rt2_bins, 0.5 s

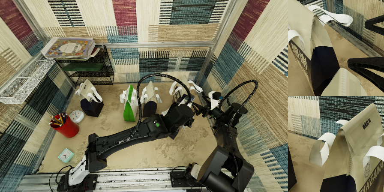R 354 -386 246, 86 49 -12, 49 -87 -2, 91. L 279 -272 294, 73 -58 -36, -64 -76 -7, 55. Camera -46 -61 794, 63 -1 -78, -3 -100 -1

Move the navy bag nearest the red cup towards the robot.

0 128 128 128 128 128 128 0 117 214 142 126 128 162 97
